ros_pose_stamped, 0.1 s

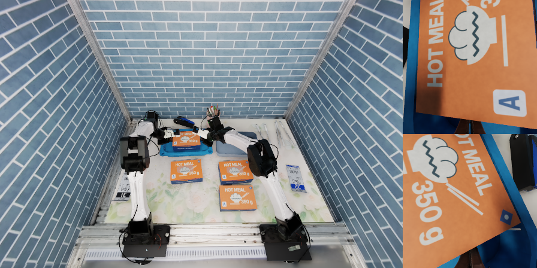R 522 54 50, 39 56 -73, 92 -30 26, 0. L 516 245 53, 26 -50 -83, -96 -4 -28, 0. Camera -131 69 876, 64 -1 -76, -1 -100 1
right_pose: {position: {x: 0.5216, y: 0.0540, z: 0.0500}, orientation: {x: -0.727, y: -0.581, z: -0.352, w: 0.104}}
right_gripper: {position: 0.0000}
left_pose: {position: {x: 0.5155, y: 0.2450, z: 0.0529}, orientation: {x: 0.663, y: -0.688, z: 0.282, w: 0.084}}
left_gripper: {position: 0.0000}

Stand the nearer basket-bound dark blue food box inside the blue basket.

right_pose: {position: {x: 0.5148, y: 0.0382, z: 0.0243}, orientation: {x: -0.746, y: -0.578, z: -0.315, w: 0.098}}
left_pose: {position: {x: 0.5122, y: 0.2654, z: 0.0337}, orientation: {x: 0.676, y: -0.693, z: 0.243, w: 0.063}}
